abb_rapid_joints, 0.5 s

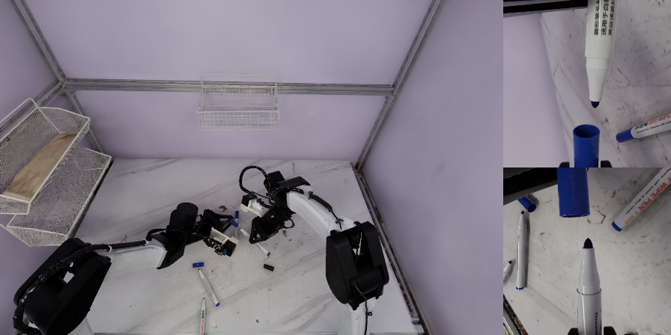R joints 21 114 92 -67 -33 -20, 327 -79 101, -18 52 -84, 61 -61 -51, 12. L joints -31 104 51 27 19 93, 388 4 103, 54 -72 -43, -35 27 -90, 12. Camera -43 -49 823, 68 -3 -73, -1 -100 2
T_ROB_R: MoveAbsJ [20.6,113.9,92.4,-66.6,-33.3,-20.3], vmax, fine, tool0;
T_ROB_R: g_MoveTo 11.7;
T_ROB_L: MoveAbsJ [-30.9,103.9,50.8,26.5,19.2,93.3], vmax, fine, tool0;
T_ROB_L: g_MoveTo 12.4;

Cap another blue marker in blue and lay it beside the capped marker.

T_ROB_R: g_MoveTo 0.0;
T_ROB_L: MoveAbsJ [-30.9,105.0,51.2,26.1,19.8,94.9], vmax, fine, tool0;
T_ROB_L: g_MoveTo 0.0;
